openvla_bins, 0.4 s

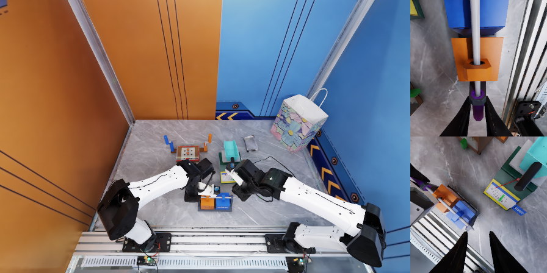R 142 229 753, -28 35 90, 75 -51 43, 36. L -49 278 790, 4 64 76, -3 77 -64, 22. Camera 879, 0 -64 -76

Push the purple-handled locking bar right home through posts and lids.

128 128 128 128 128 128 99 128 128 128 128 129 128 116
